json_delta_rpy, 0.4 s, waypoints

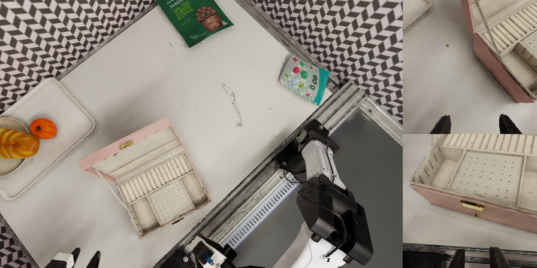R 30 135 117, 78 13 -61, 6 -99 -13, 21. L 198 348 166, 47 -57 -68, -77 -64 1, 44. Camera 155 17 752, 13 -13 -98, -67 -74 1

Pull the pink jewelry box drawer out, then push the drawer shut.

{"right": {"position": {"x": -9.6, "y": 6.2, "z": -8.3}, "rotation": {"roll": -2.7, "pitch": -1.0, "yaw": 0.4}}, "left": {"position": {"x": -0.1, "y": -0.1, "z": -0.1}, "rotation": {"roll": -0.1, "pitch": -0.4, "yaw": 0.2}, "grip": 0.49}}
